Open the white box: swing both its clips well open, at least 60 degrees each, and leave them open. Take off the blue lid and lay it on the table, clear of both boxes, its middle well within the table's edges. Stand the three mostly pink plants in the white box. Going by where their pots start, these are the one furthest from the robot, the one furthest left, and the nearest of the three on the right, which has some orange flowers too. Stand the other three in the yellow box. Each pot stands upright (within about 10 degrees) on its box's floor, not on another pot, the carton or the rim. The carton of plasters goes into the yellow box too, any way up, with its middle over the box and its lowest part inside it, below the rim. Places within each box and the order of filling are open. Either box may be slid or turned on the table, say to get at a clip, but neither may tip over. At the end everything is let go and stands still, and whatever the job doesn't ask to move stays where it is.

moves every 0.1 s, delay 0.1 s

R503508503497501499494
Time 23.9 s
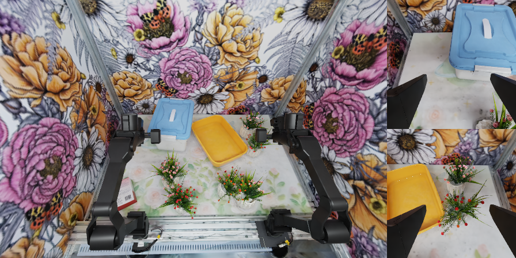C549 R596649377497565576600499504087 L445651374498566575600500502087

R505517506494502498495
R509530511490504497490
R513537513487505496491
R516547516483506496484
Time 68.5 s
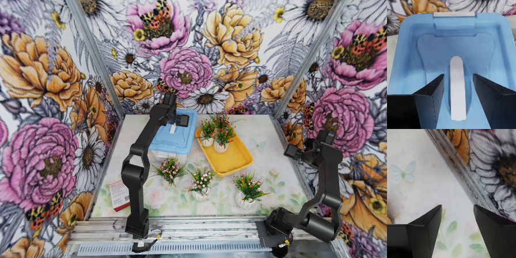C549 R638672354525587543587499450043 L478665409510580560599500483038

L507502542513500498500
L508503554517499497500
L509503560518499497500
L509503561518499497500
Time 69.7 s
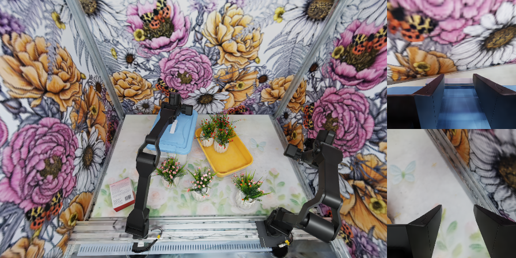C549 R638672354525587543587499450043 L484673448513551585599500484038

L500491505504500499500
L500482500504500499500
L498479480498500501500
L494480463492500502500
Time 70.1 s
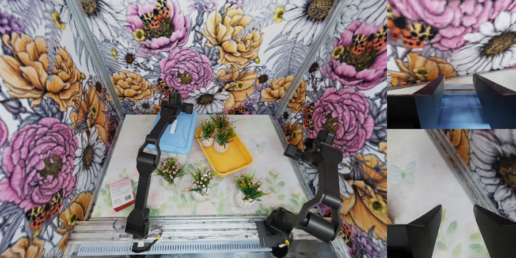C549 R638672354525587543587499450043 L484669449514548587599500484038

L492490445483500503500
L490499435478500503500
L490504434476500503500
L491507437477500503500
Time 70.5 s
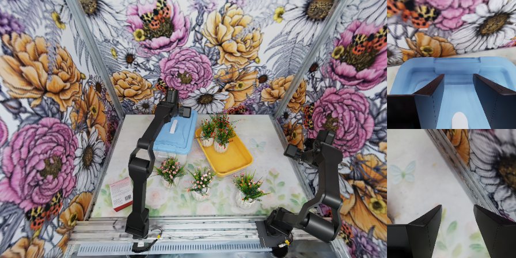C549 R638672354525587543587499450043 L480664426511567574599501485038

L492506452482500503500
L494504465487500503500
L497502483494500501500
L499500494
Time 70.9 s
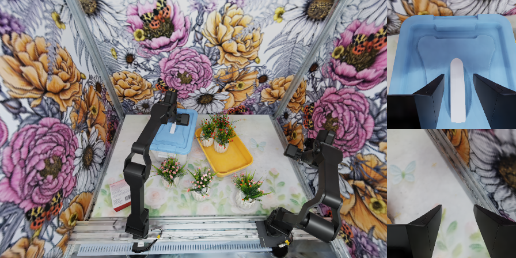C549 R638672354525587543587499450043 L478665409508582557599501484038

hold
hold
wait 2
L500512496497500501500
L498522493495500501500
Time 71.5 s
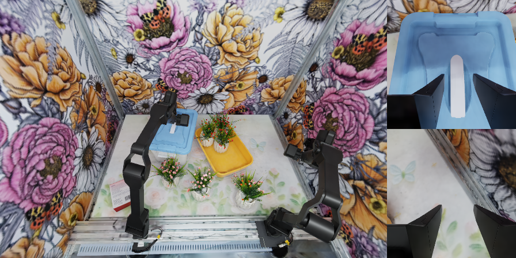C549 R638672354525587543587499450043 L478666408508582556599501484038

L499524495496500501500
L500520499
L500510501500500500462
L500503500500500500462
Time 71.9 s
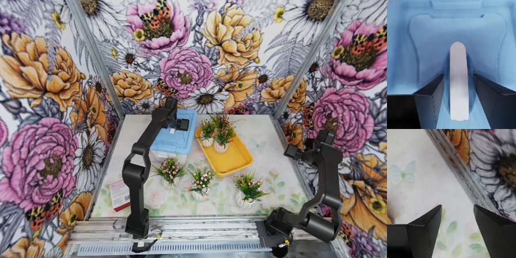C549 R638672354525587543587499450043 L477673406508584553599501484031

L500501499500500500478
L500502499500500500482
L500501499500500500482
L500501500499500500482
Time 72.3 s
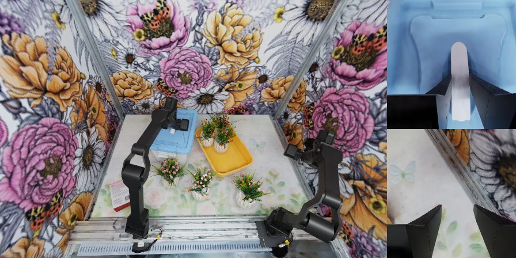C549 R638672354525587543587499450043 L477673406508584554599501484019

hold
hold
hold
hold
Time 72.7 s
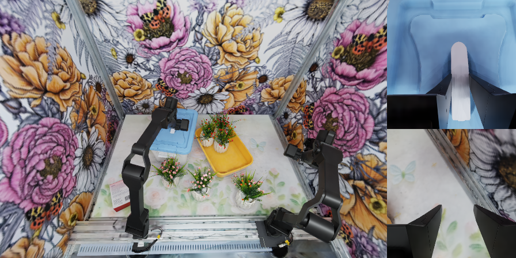C549 R638672354525587543587499450043 L477673406508584554599501484019

L500490500502501500490
L499480500504500500490
L491473504505500499490
L481467509506499499490
L461479515504497499490
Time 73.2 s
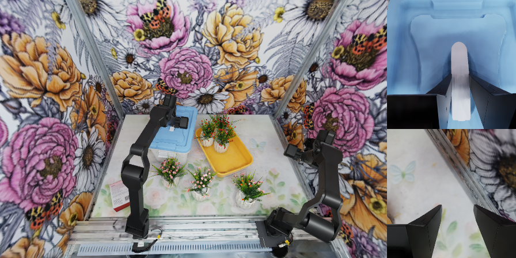C549 R638672354525587543587499450043 L475667407508582556599501485019

L446491519503496500490
L437499520502496500490
L437498517503496500490
L436496513503496500490
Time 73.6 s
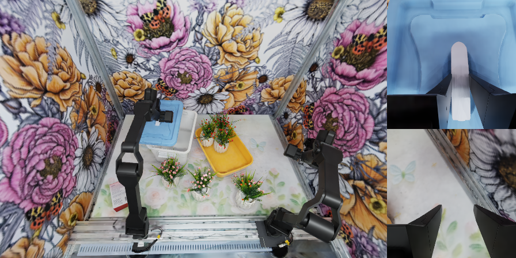C549 R638672354525587543587499450043 L453665414505581559600500491019

L435496510503496500490
L435496506502496501490
L435497504502496501490
L437500500502496501490
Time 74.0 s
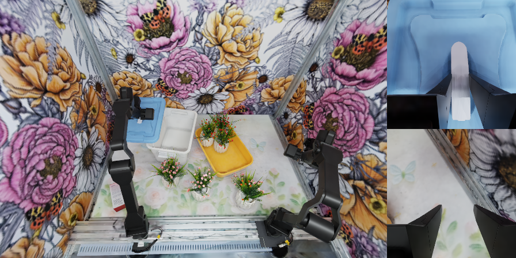C549 R638672354525587543587499450043 L427665417502579561600500497019

L439502497502496501490
L462520498499498501490
L485537500496500500490
L500547502495501500490
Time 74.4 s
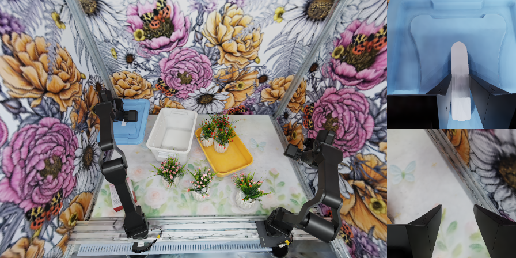C549 R638672354525587543587499450043 L407671416498580560600501501019

L499547502496500500490
L499546502
L499548502499500500490
L498548502
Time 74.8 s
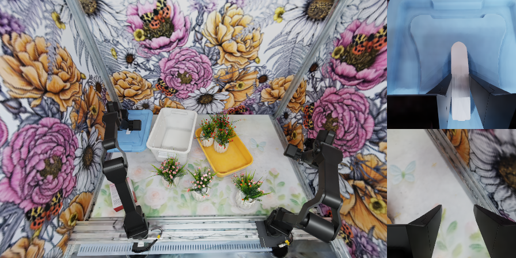C549 R638672354525587543587499450043 L408691416499583556600500501019

L498546502499500501490
L499537502
L499526502
L499517503
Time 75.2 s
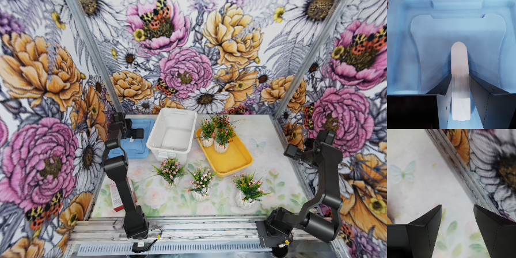C549 R638672354525587543587499450043 L408709416499584554600500501019

L499514502
L500507502
hold
L500497501
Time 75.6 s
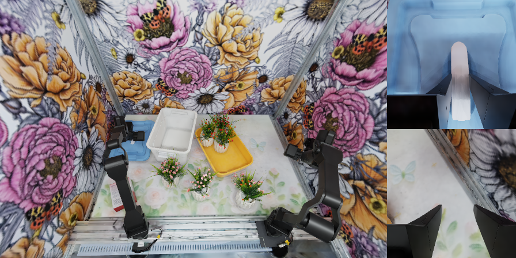C549 R638672354525587543587499450043 L407715416499584554600501501019

L500497501
L499498501
L500498501
L500498501
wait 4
L500500500500500500521
L500500500500500500521
L500499500500500500519
hold
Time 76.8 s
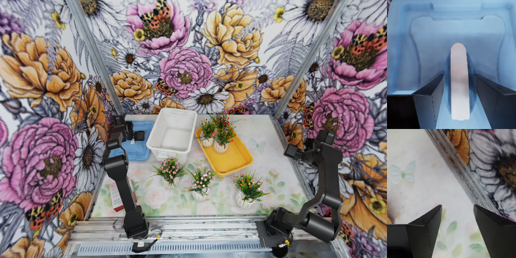C549 R638672354525587543587499450043 L407714416499584555600501501039

hold
hold
hold
L500490500
L500480499
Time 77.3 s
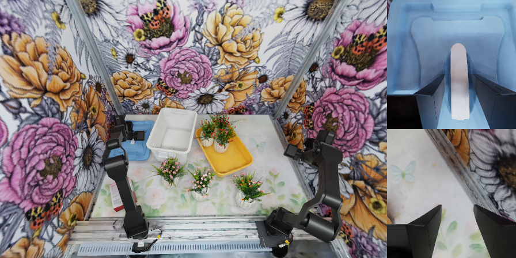C549 R638672354525587543587499450043 L407713416499584555600501501037

L500466490499498500500
L500458480499497500500
L499465460498494500500
L499478443497491499500
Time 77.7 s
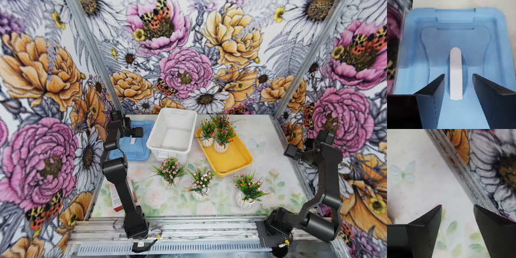C549 R638672354525587543587499450043 L408700411498584554600501503037

L501486434497490499500
L504485434497490499500
L510484436498491500500
L515484438498492500500
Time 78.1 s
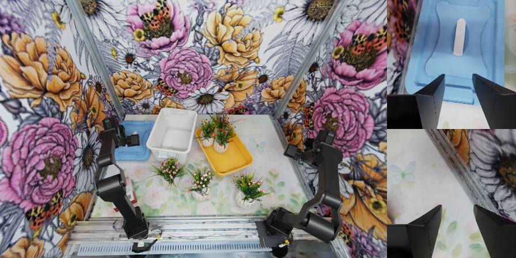C549 R638672354525587543587499450043 L409692385492586550599500516037

L520483439498493499500
L523483440497494499500
L533484445498499499500
L540485450498503499500
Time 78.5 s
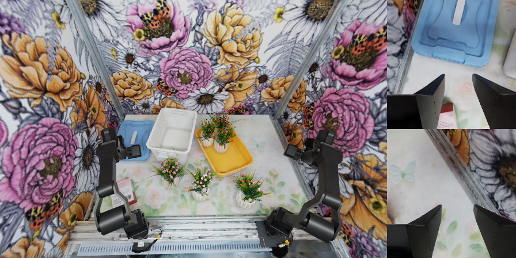C549 R638672354525587543587499450043 L418685361488588546597500524037

L553492467499512497500
L563498482500520496500
L567504491500525496500
L568506492500527496500
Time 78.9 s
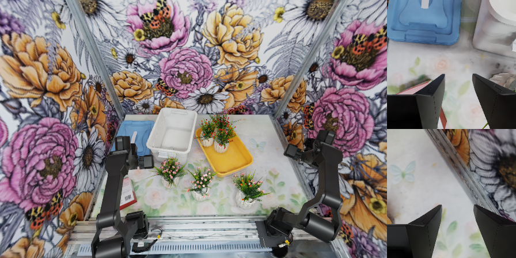C549 R638672354525587543587499450043 L440682350500588547600497505037

L567507487499528495500
L566507482499528495500
L559506476498527496505
L554506472498526497505
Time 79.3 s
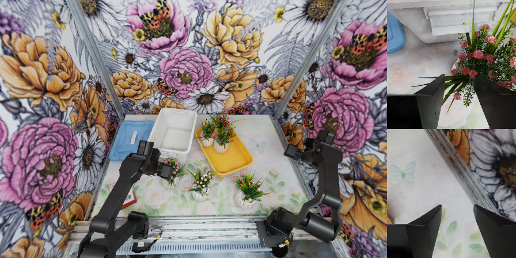C549 R638672354525587543587499450043 L466684344523588541594491467038

L539504475499519497500
L527504480499514498500
L513502490499507499500
L504501497
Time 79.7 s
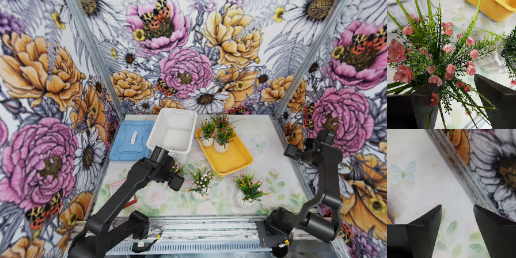C549 R638672354525587543587499450043 L481686336535588532582487445042

hold
hold
hold
hold
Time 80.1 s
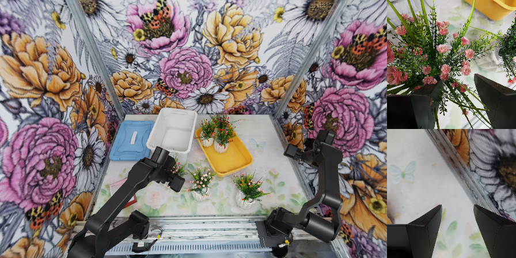C549 R638672354525587543587499450043 L481686335536588532582487444042

L504509506
L509518512
L509532513
L507539512
L503536507
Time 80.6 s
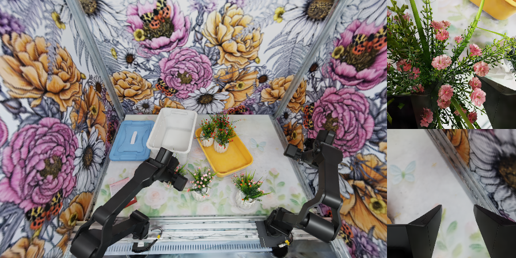C549 R638672354525587543587499450043 L484695339537588531581486443042

L501527502
L500514500500499500460
L500506500500500500460
L500501501500500500474
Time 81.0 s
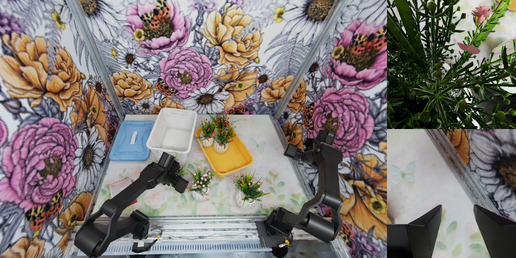C549 R638672354525587543587499450043 L485704340536588531582486444018

L500500500500500500491
L499500500500500500491
L499500500500500500491
L500489500
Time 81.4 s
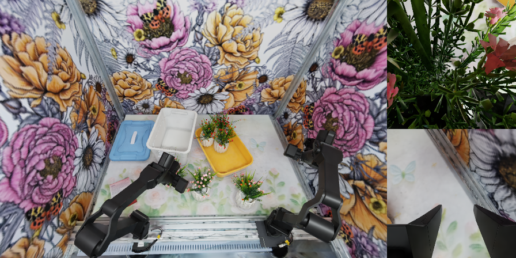C549 R638672354525587543587499450043 L485704341536588531582486444010

L500478500
L500459500
L500447500
L500437500
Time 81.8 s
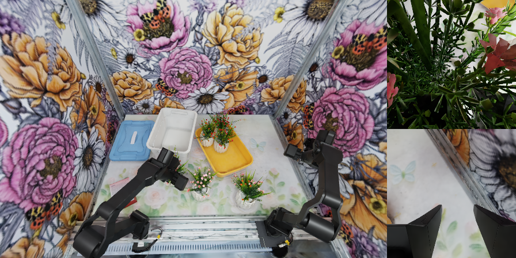C549 R638672354525587543587499450043 L485693340536588531581486444010

L499433500
L499432502501499500491
L500433505501498500491
L500450527500491499491
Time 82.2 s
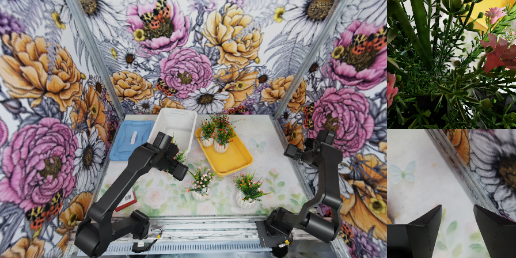C549 R638672354525587543587499450043 L485667341536588531582486444010

L499466549500485499491
L495484562500481499491
L491492565501481500491
L486497566501481500491
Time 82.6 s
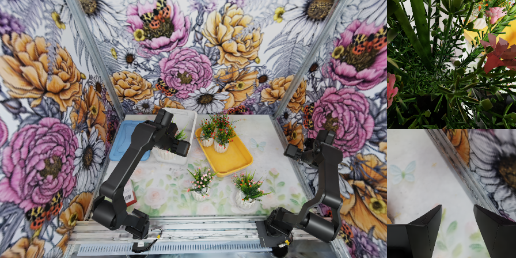C549 R638672354525587543587499450043 L484655360529588538591486462009

L483498565501482500491
L489509562501487499491
L495521560501492499491
L503532557500497500491
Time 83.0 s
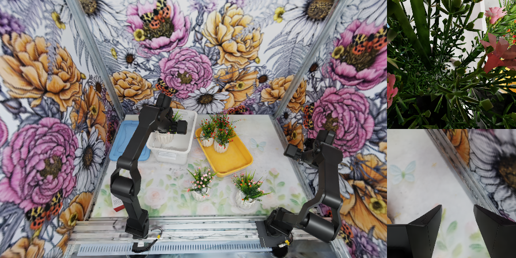C549 R638672354525587543587499450043 L478658386520588544598486483009

L507535554
L508537552
L508538552
L506538545
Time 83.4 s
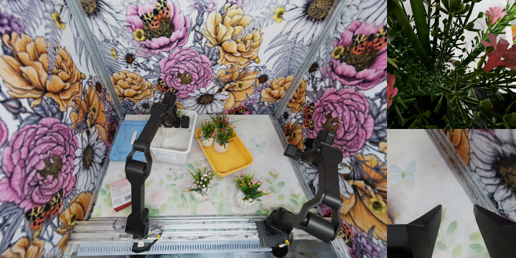C549 R638672354525587543587499450043 L481674408519588544598487484009

L506539539502500499491
L504538529
L503536523
L502530514
